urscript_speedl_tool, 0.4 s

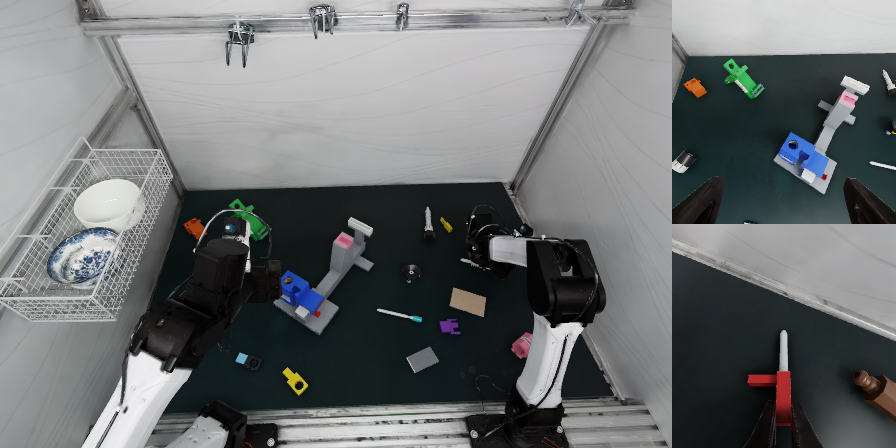R 492 845 565, 72 64 28, 44 -9 -89, 10. L -163 570 373, 8 58 81, 100 -5 -6, 89. Camera 875, 0 77 64, 100 1 0

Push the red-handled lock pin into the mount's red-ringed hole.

speedl(in_tool([-0.008, -0.059, -0.107, 0.40, -0.17, 0.05]), a=5) # right
rq_move(255) # right
speedl(in_tool([-0.097, 0.040, 0.042, -0.06, -0.47, -0.06]), a=5) # left
rq_move(0) # left
